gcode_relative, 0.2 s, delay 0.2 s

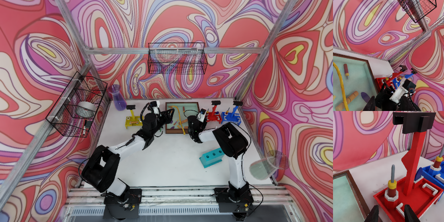R 478 -210 104, 79 -59 -15, -60 -80 2, 30. L 398 33 260, 78 -62 -6, -40 -58 71, 27. Camera -122 58 885, 64 0 -77, -1 -100 -1

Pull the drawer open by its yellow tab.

T1 G91 G1 X-19.1 Y19.7 Z4.1 A0.7 B2.5 C3.8 S30.5
